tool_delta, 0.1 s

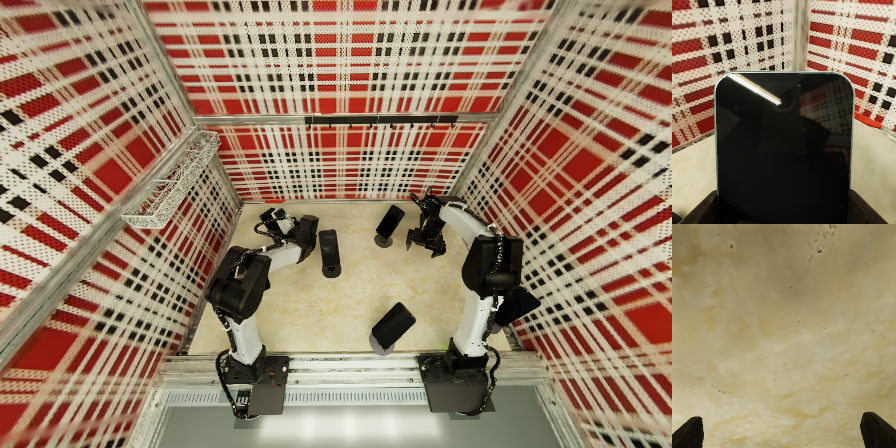R 338 703 434, -3 100 -9, 93 -1 -37, 93. L -238 637 508, -76 22 61, 63 2 78, 71. Camera 799, 0 77 63, 100 0 0

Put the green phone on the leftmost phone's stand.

R500500500500500500501 L483499511501502497460
